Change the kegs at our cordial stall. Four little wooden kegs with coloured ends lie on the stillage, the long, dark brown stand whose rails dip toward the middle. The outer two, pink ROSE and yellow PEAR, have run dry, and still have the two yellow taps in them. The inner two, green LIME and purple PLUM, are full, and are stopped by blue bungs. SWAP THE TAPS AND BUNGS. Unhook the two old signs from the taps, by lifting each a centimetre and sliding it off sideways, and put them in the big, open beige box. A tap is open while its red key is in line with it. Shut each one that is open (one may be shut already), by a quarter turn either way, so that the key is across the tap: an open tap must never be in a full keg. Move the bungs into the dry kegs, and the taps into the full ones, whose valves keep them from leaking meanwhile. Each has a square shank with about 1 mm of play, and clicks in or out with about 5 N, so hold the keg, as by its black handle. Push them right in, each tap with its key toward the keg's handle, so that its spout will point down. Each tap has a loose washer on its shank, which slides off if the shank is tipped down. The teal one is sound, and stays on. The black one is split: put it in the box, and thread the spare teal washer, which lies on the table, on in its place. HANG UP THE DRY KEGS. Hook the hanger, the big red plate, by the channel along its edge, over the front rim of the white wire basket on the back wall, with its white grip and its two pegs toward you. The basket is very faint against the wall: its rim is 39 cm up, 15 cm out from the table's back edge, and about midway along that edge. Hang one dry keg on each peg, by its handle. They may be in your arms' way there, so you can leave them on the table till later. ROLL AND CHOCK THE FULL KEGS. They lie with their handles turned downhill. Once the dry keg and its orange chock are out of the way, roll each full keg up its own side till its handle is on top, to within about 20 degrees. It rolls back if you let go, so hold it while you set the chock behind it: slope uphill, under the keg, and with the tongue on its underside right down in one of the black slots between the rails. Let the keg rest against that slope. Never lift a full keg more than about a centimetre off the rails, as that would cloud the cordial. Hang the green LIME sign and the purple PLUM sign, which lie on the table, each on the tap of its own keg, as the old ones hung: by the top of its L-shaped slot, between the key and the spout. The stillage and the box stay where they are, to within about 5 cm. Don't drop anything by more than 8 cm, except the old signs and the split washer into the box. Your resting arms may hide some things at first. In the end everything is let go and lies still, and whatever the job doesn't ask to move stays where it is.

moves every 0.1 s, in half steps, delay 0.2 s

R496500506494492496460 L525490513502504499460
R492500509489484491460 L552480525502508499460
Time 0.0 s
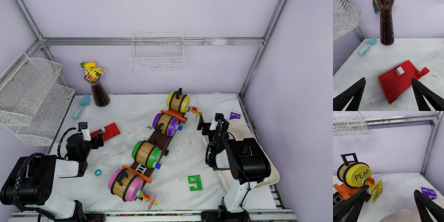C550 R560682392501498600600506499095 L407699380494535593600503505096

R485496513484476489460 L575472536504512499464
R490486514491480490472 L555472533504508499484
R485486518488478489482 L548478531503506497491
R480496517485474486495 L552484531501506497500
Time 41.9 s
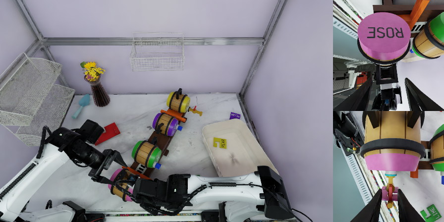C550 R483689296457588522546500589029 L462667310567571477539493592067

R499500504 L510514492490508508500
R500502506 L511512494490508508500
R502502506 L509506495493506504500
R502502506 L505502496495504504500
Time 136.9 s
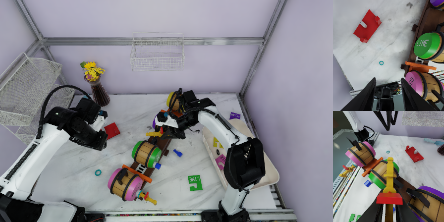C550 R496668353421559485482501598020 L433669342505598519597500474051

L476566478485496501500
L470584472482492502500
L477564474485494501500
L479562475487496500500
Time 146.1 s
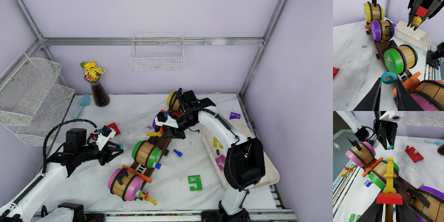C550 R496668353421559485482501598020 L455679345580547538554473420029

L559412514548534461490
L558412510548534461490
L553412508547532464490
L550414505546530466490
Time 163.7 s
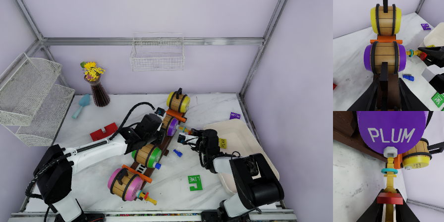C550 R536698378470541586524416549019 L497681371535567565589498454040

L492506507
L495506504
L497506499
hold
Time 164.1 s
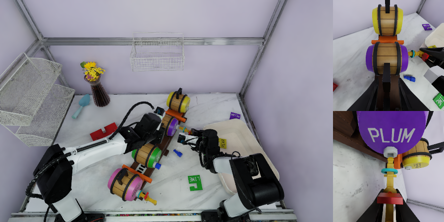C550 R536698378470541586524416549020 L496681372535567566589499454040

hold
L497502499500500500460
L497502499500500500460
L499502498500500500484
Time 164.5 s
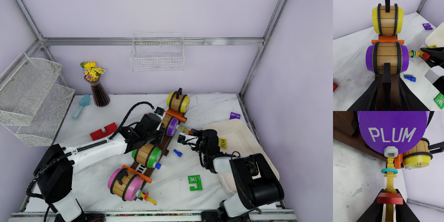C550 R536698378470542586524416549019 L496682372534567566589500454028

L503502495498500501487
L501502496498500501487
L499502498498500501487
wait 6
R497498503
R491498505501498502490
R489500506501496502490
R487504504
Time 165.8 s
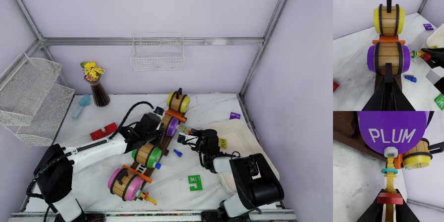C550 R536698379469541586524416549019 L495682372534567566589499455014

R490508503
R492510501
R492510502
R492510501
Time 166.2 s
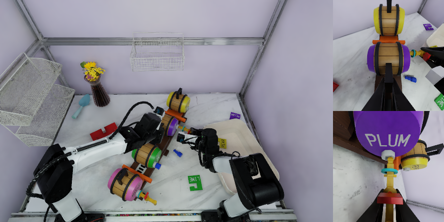C550 R535697379469540586524416548020 L495682372534567566589499455014

R492510501
R492510501
R492508501
R496502501
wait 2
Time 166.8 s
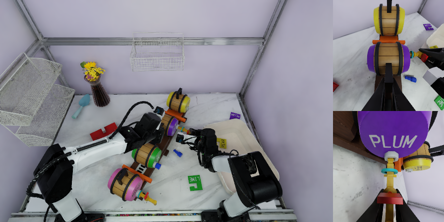C550 R534698379468541585524416549020 L495681372534567566589499455014

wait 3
R494496500501498502490 L505502496499502498490
R485494499 L510500492499504498490
R482494502 L510500492
R482494504 L508500493
R478494505 L508500493
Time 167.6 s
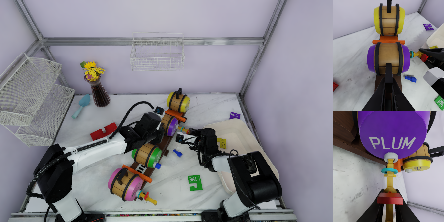C550 R534698379468541585524416549020 L495681372534567566589499455014

R477494506 L509500495
R473494507501496502490 L510500492499504498490
R470492506501494502490 L512498492499506496490
R464488506503492503490 L519498487498508494490
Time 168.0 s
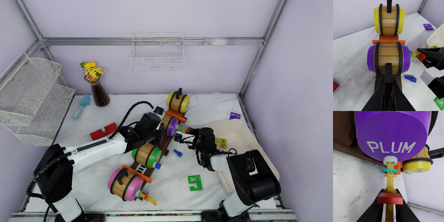C550 R532698381468541585524416549019 L495681372534567566589499455014

R459484505504490505490 L526498483498512492490
R459482503504490507490 L528498482498512492490
R458478501506488506490 L532496481497514490490
R460476499506488506490 L535496478497516490490
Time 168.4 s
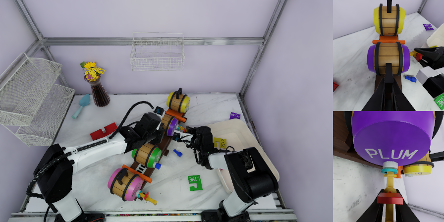C550 R529698382467541585523416549020 L495681372534567566589499455014

R458474499507486508490 L541494476496518489490
R455472498507486508490 L542494474496518489490
R451470499509484508490 L544494473496520487490
R448468500509484510490 L548494472496520487490
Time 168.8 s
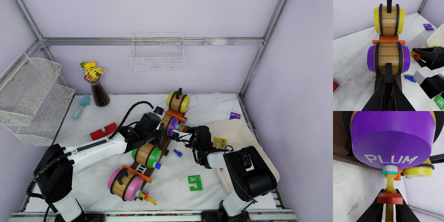C550 R528698382467541585523416550020 L495681372534567566589499455014

R446468501509484510490 L547494470496520487490
R446468501509482510490 L547494470496520487490
R446468501509482510490 L547494470496520487490
R446468501509482510490 L547494470496522487490
R447468498509482510490 L547494470496522487490
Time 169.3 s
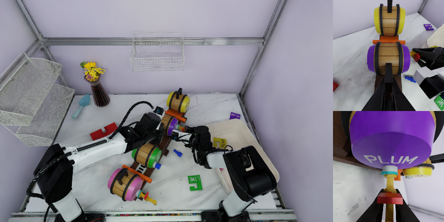C550 R528698383468541585524416549020 L495681372534567566590499455014

R447468498509482510490 L545494471496522487490
R447468498509482510490 L545494471496522487490
R447468498509482510490 L545494471496522487490
R447468498509482510490 L546494472496520487490
R447468498509482510490 L546494472496522487490
R470488497501490504490 L522492489499510492490
R492508494496498499490 L498492507503498497490
R504520492492502496490 L486492515504492501490
R502518493492502496490 L488492514504492501490
R502518493492502496490 L490492514504492501490
R500512494495500497540 L493494511504494499540
R499508496496500499540 L496496508502496499540
R499506496497500499533 L494496506502496499532
R497502499498500501505 L482496516504492501500
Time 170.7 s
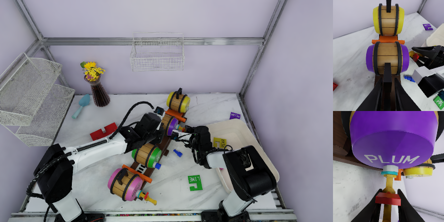C550 R528698383468541585524416550043 L497682371535568565589498454038

R523502486 L468478504505490503500
R548502474 L456460489505488503500
R565500455498498501484 L449456479493488511484
R574498444498498501484 L446452476483488514484
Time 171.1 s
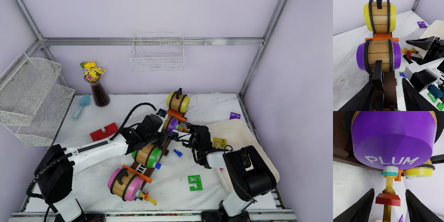C550 R529698382467541585524417550061 L498682367538570561586497450056

R527486434488494508492 L454464488477488518491
R484482425475490514500 L454480496473488519500
R467490433473492513500 L453500505475486521500
R463494432465494514500 L450524508473486526500
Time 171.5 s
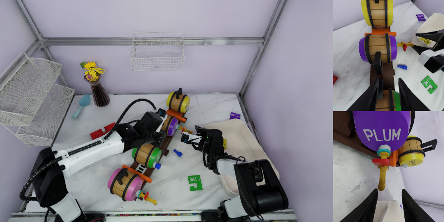C550 R538693376467539586528417548046 L497676362536576554586496448040

R466492435460496513500 L448528509469486529500
R472486442464498512500 L451518516475486525500
R474476441465500514500 L449510517476484523500
R475478437460500513500 L448510515476484523500
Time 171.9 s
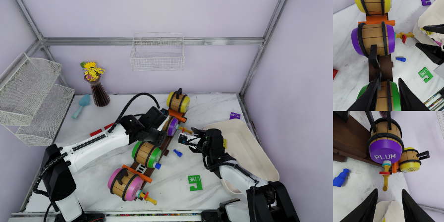C550 R531684368458543580532425557046 L496678359528588538585496447040

R473474435460500513500 L450510514476486525500
R472466433461500515500 L450512514476486525500
R473470431460500513500 L447514511475486527500
R473472429458500514500 L445514512475488527500
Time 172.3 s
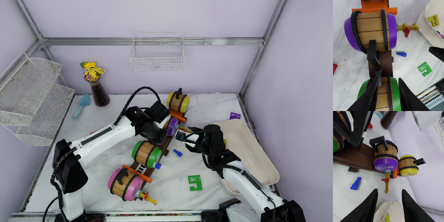C550 R526676362453547575537433565046 L496679358523593528585495448040

R483490442465502507500 L448510515482488523500
R483492440465502509500 L448508515491488518500
R478492433461502511500 L451504518499488515500
R473478429463500514500 L457500523504488511500
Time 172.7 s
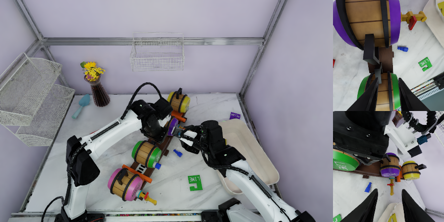C550 R520667355448551568541445573046 L494681357515598515586495449040

R466486423462500519500 L461498528506488511500
R462506416458500520500 L463498529505488509500
R469524426461500515500 L467498528507490508500
R474546435465502514500 L478496522506492506500
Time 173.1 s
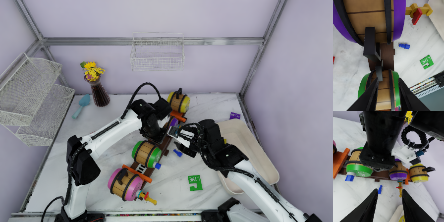C550 R512662345440555558543462582046 L492681357513598513587496450040

R479562444468504512500 L490496514506496504500
R476580440469502514500 L497496505
R479588450473504513500
R481586460477504514500
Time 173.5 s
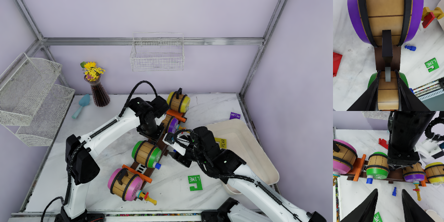C550 R507667336435558549544476587046 L489681359510598516588499453040

R481576468483504514500
R485552480489504512500
R487540485495502510500
R490534489497502509500
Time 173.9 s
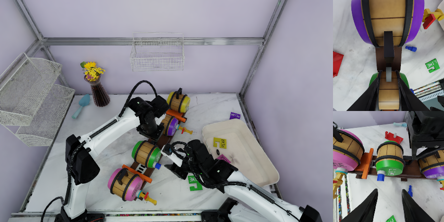C550 R504682330433561541545490589046 L489681360509598517588500453040

R491542486496500506500
R496544487495500504500
R496536489
R498530488496500501500
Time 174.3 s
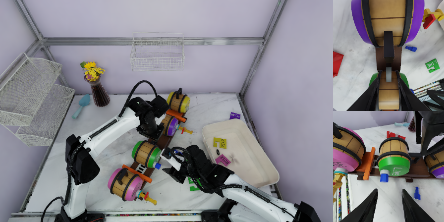C550 R502687328430559541546494589046 L489681360509598517588500453040

R498528488
R501530489496500499500
R503534489
R503534489496502499500
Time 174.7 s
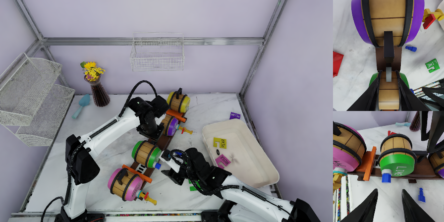C550 R501689327429558540546495589046 L489681360509598517588500453040

R503528489
R506522492
R506518494
R507516496
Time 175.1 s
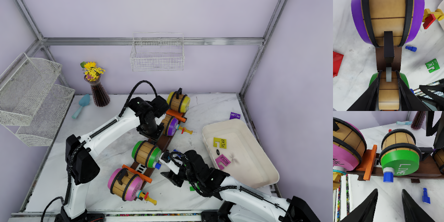C550 R500692326428557539546497589046 L489681360509598517588500453040

R508520493
R510520492496500495500
R509518495496500495500
R508510498
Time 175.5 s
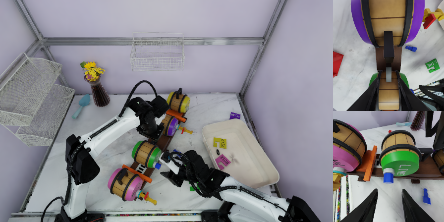C550 R500693326428557539546498589046 L489681360509598517588500453040

R506508498
R506508498
R506506498
R504504499
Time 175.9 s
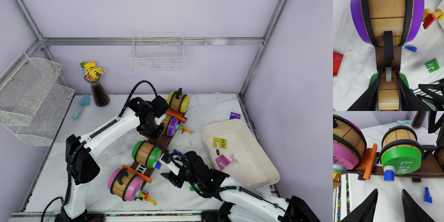C550 R501694326428558538546498589046 L489681360509598517588500453040

hold
hold
hold
hold
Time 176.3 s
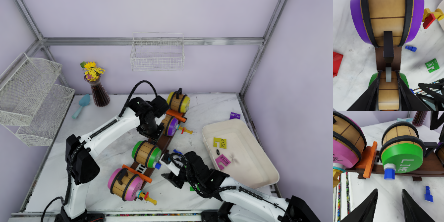C550 R501694325429559538546498589046 L489681360509598517588500453040

R487498506 L501518504
R477498512503500501500 L502530506502500499500
R470498516 L502536506
R472486518506502504500 L508520510505500496500
R471472520509502508500 L511506515510500492500
R470466523509502510500 L511502515510498492500
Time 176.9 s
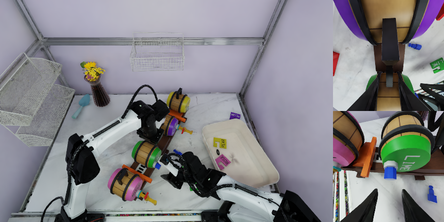C550 R500698325431562536545499589046 L488687358506599514588501453040

R468468523508502510500 L508504512509498495500
R467470521507502508500 L509498514511498494500
R469472521505502509500 L507498515511498494500
R466470519505502509500 L504500513511498494500
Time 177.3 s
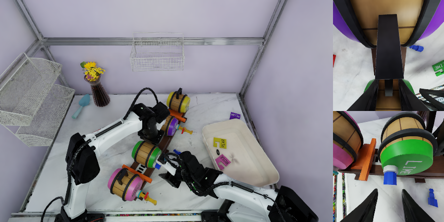C550 R498698327430562537545497589046 L489691359507599515589500454040

R473472519505504509500 L502496512510498497500
R476472516505502509500 L501488508508498498500
R482474514507502508500 L498484507508498498500
R483474512505502509500 L496484506506498498500
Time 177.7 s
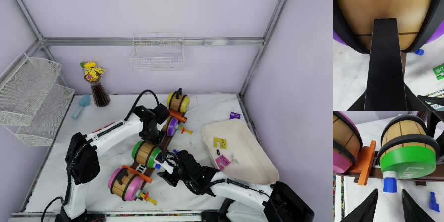C550 R496697328430561537545497589046 L490693361509598516589500454040

R483474512505502509500 L496484506506498498500
R485476511504502507500 L495482504506498498500
R486480509504502505500 L497484503506500498500
R490486508 L497484503
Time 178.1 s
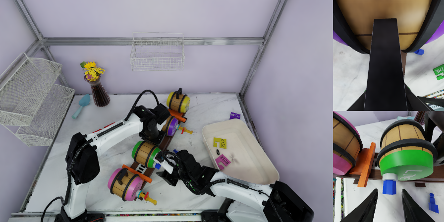C550 R495696329429560538546497589046 L490693361509598516589500454040

R497494503 L499484503
L501488502
L501492502
hold
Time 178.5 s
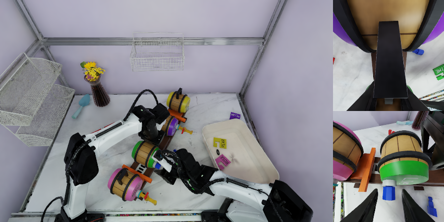C550 R493694329428558539546497589046 L489692361509598518589500454040

hold
hold
R500502500500500500460 L503500501500500500460
R500500500500500500460 L503500501500500500460
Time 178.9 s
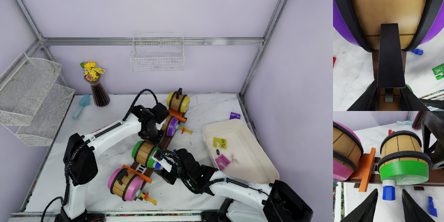C550 R493694329428558539546497589046 L489691361509598519589501454040

R500502500500500500475 L503500501500500500483
R500502500500500500479 L501500502500500500487
R500502500500500500479 L501500502500500500487
R500502500500500500479 L501500502500500500487
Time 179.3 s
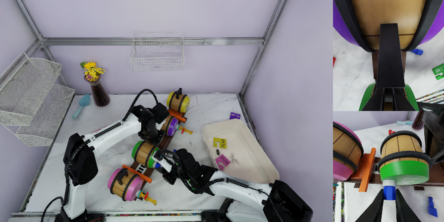C550 R493694329428558539546497589021 L489691361509598519589500454014

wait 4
R509514495496500495490 L489500506502500506490
R516526491492502490490 L476502510504502511490
R525540486489502485490 L465502514506502517490
R532552481486502482490 L454502519507504523490
R537558477484502478490 L448502521508504525490
R540562474482502477490 L442502523509504527490
R541562472482502477490 L442502523509504527490
R544562473482502477490 L442502523509504527490
R538550475486502482490 L456502519509504520490
R535540478489500487490 L467500515508502516490
R532538477489500487490 L469502514507502515490
R527530481492500490490 L475500513506502513490
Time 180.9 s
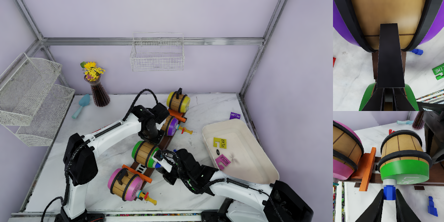C550 R494694329428558539546497589021 L489691361509598519589500454014

R523524486493500492490 L480500511505502509490
R519518487496500493490 L486500509504500507490
R515512489497498497490 L492500507504500505490
R512508492499498498490 L497500505503500501490
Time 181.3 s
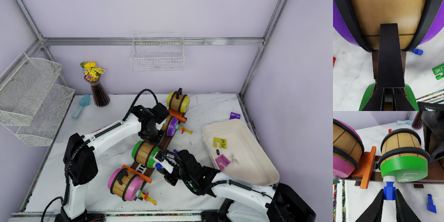C550 R495694328429558540547497588021 L489691361509598519589500454014

R508502493500498500490 L503500503502500499490
R506502494 L503500501
R507502496
R507502496
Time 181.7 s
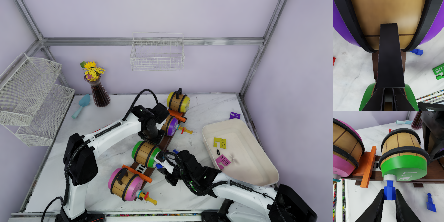C550 R495694328429558540547497588021 L489691361509598519589500454014

R506502494
R506502494
R507502496
R505502496
R503502497
R501502497
hold
